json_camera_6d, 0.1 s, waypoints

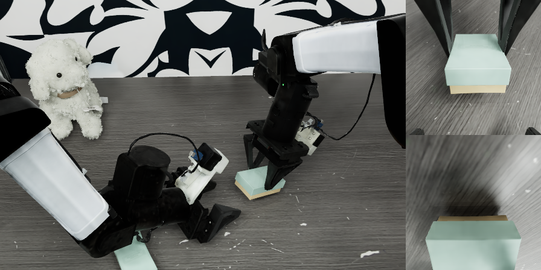R 109 74 701, -24 84 49, 51 54 -67, 50. L 33 116 679, 79 0 62, 52 55 -66, 72. Camera 570, -4 -75 -66
{"right": {"position": [0.109, 0.074, 0.701], "rotation": [0.825, -0.094, 0.557, 0.512, 0.540, -0.668], "gripper": 0.050}, "left": {"position": [0.033, 0.116, 0.679], "rotation": [0.336, -0.837, -0.432, 0.517, 0.547, -0.658], "gripper": 0.072}}

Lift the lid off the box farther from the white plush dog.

{"right": {"position": [0.109, 0.074, 0.700], "rotation": [0.828, -0.095, 0.553, 0.509, 0.540, -0.670], "gripper": 0.047}, "left": {"position": [0.068, 0.110, 0.694], "rotation": [0.330, -0.840, -0.431, 0.522, 0.543, -0.657], "gripper": 0.066}}
